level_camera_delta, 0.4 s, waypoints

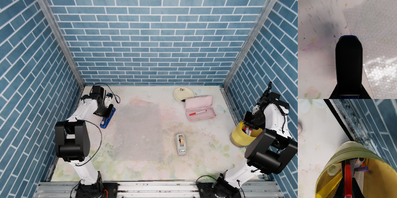R 548 736 419, 10 98 16, 85 0 -53, 11. L -255 787 527, 7 95 30, 96 2 -29, 24. Camera 887, 0 77 64, 100 0 0

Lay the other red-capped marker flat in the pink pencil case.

R483416473505500495489 L411514564500506497489
